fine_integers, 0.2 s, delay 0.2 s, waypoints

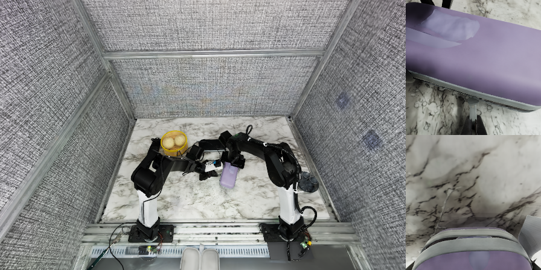R 337 -97 24, 2 -1 -100, -32 -95 0, 82. L 282 -2 20, -4 -77 -64, -100 3 2, 3. Camera -144 50 885, 64 2 -77, 0 -100 -2
33697,-9670,2379,30954,-5154,350,8202,28243,-240,2037,16655,-17081,7665,336

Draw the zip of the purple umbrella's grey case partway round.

32853,-9717,2565,31169,-4635,-128,7144,27900,-1109,2124,16001,-17047,7805,0
